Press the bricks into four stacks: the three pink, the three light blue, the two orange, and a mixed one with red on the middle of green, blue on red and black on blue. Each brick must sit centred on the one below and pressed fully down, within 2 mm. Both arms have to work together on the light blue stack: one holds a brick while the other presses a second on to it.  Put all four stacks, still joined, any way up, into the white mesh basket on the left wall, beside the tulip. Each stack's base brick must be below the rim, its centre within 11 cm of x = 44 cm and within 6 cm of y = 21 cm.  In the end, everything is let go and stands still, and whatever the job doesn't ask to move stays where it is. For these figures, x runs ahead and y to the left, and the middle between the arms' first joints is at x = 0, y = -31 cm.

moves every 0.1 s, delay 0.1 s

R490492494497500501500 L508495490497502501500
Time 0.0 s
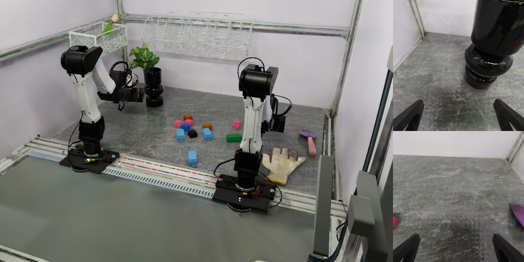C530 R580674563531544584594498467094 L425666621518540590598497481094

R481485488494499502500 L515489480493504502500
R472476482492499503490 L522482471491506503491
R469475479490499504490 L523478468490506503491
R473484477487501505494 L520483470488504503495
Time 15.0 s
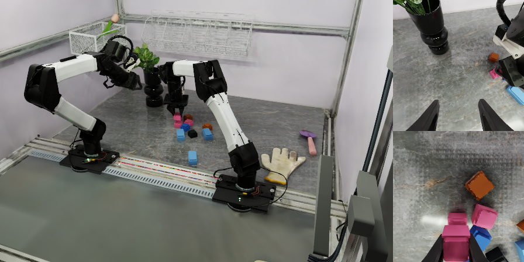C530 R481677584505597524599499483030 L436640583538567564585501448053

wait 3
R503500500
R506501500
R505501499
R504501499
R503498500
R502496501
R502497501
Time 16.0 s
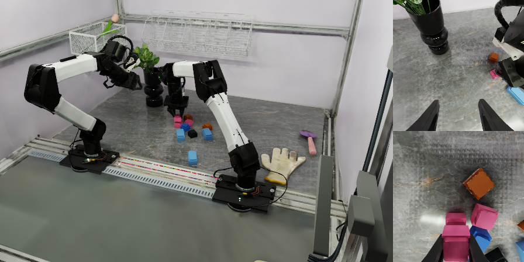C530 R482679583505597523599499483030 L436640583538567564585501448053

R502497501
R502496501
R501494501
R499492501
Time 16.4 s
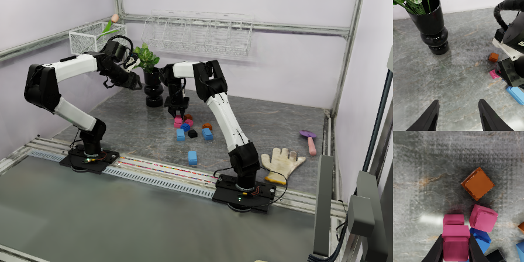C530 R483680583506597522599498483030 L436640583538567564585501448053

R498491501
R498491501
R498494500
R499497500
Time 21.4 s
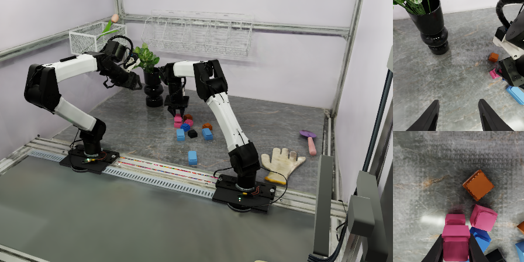C530 R482679584504597524599500484031 L436640583538567564585501448053

R498505498
R497504499
R497503499
R497502500
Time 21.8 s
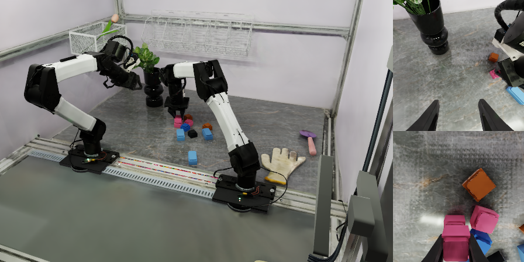C530 R482680583505597524599499484031 L436640583538567564585501448053

R498504499
R497504499
R498505498
R497503499
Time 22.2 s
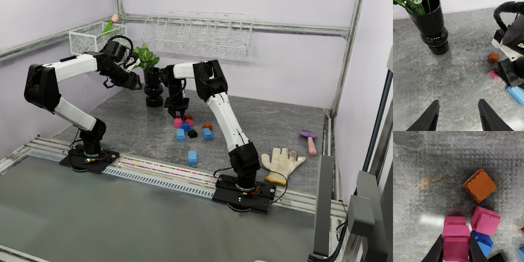C530 R482681584504597524599499484031 L436640583538567564585501448053

R498503498
R497503498
R498503498
R498502498
R498503498
R498502498
R498502499
R498502499
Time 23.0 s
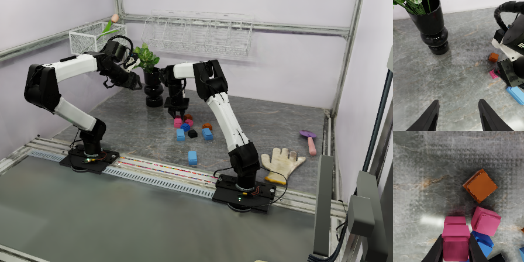C530 R482681584504597524599500483031 L436640583538567564585501448053

R498502499
R498502499
R498502499
R498502499
R499502499
R500502499
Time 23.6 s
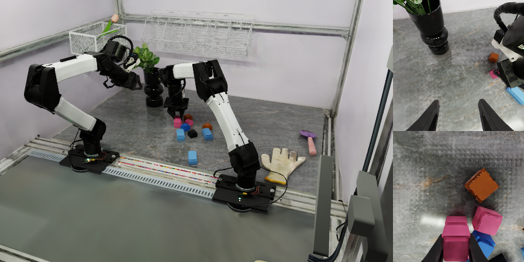C530 R481681583504597525599500483031 L436640583538567564585501448053

R502502500
R502502500
R502502500
R501495500
R500489500500500500490
R503487502
R505486506
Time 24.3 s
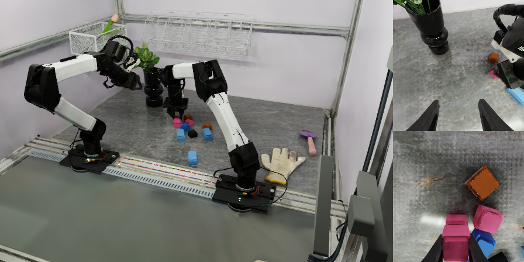C530 R481680583504597524599499484031 L436640583538567564585501448053

R505488506
R503491504
R504494503
R504495502
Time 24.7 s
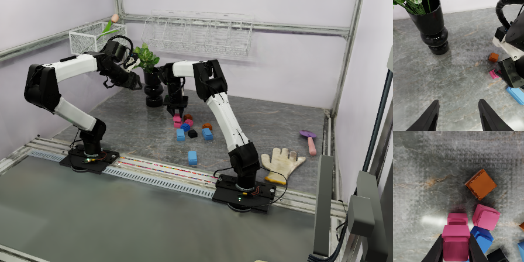C530 R481678583504597524599500484031 L436640583538567564585501448053

R503497503
R502499503
R501500502
R500502502
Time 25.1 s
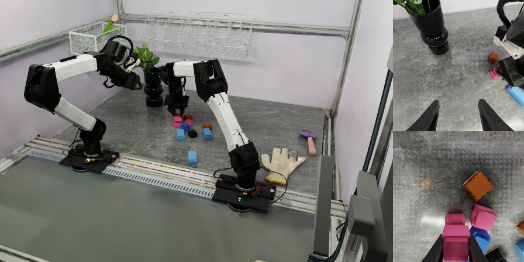C530 R482678584505597524599500483031 L436640583538567564585501448053

R500503501
R500504502
R500505501
R500507501
R500508500
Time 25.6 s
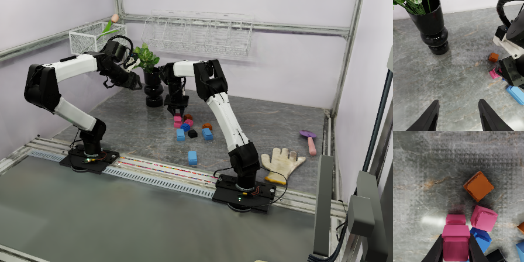C530 R482678584504597525599500483031 L436640583538567564585501448053

R500507500
R500507500
R500507500
R500508500
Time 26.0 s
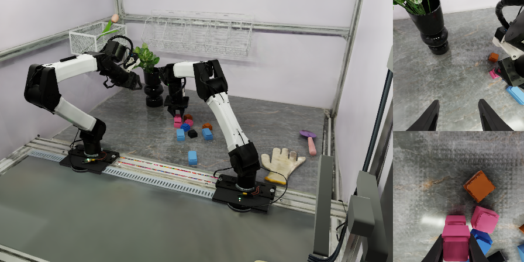C530 R482679584504597525599500483031 L436640583538567564585501448053

R500508500
R500507500
R500505500
R500504501
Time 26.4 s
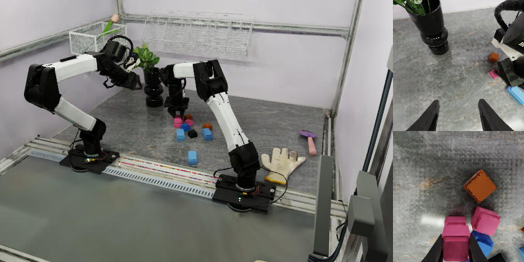C530 R482680584504597525599500483031 L436640583538567564585501448053

R500504500
R501504500
R501503500
R501502500
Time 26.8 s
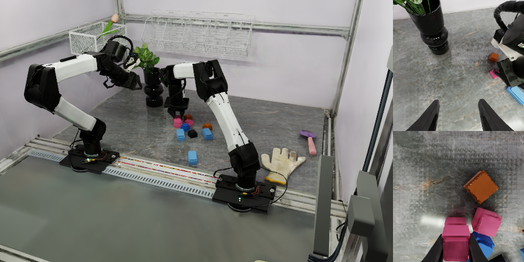C530 R482681584504597525599500484031 L436640583538567564585501448053

R501502500
R501502500
R501502500
R501502500
R501502500
